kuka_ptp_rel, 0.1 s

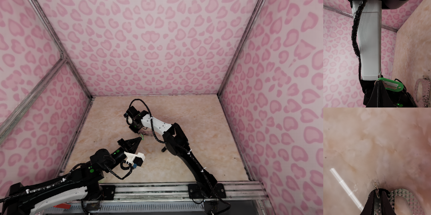R joints 47 144 126 -48 -2 -6, 395 129 32, 25 34 -91, 80 -60 -1, 10. L joints -61 42 22 20 -15 73, 191 51 264, 70 -72 -1, -22 -20 -95, 1. Camera -118 -65 885, 64 0 -77, -1 -100 -1

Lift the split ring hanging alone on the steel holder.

R: GRIP(8.9)
L: GRIP(0.0)
